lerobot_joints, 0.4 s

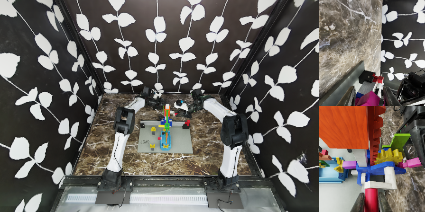R joints 16 117 95 -51 -48 -67, 399 -66 155, 1 78 -63, 100 -1 0, 16. L joints -16 144 118 -27 63 -40, 507 7 117, 3 -94 -35, 0 -35 94, 37. Camera -124 59 883, 63 0 -77, 1 -100 1
{"right_j1.pos": 16.2, "right_j2.pos": 117.0, "right_j3.pos": 95.2, "right_j4.pos": -50.7, "right_j5.pos": -48.1, "right_j6.pos": -66.9, "right_grip.pos": 18, "left_j1.pos": -15.9, "left_j2.pos": 143.6, "left_j3.pos": 117.6, "left_j4.pos": -26.7, "left_j5.pos": 63.2, "left_j6.pos": -39.9, "left_grip.pos": 40}

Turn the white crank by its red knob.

{"right_j1.pos": 16.7, "right_j2.pos": 116.9, "right_j3.pos": 90.3, "right_j4.pos": -45.9, "right_j5.pos": -47.7, "right_j6.pos": -65.5, "right_grip.pos": 14, "left_j1.pos": -15.7, "left_j2.pos": 144.1, "left_j3.pos": 117.7, "left_j4.pos": -26.6, "left_j5.pos": 63.3, "left_j6.pos": -40.0, "left_grip.pos": 41}
